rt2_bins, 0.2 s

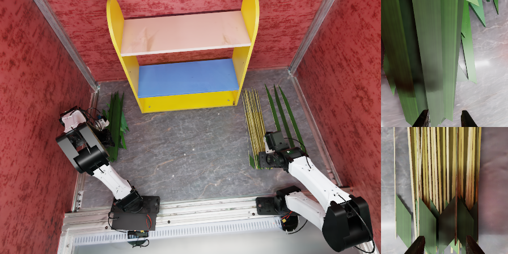R 191 -262 42, 31 1 -95, 3 -100 0, 37. L 255 454 54, -1 -29 -96, 10 -95 29, 30. Camera -150 47 968, 48 3 -88, 1 -100 -2

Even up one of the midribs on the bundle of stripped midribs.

0 128 128 134 128 128 128 144 129 129 140 128 128 128 168
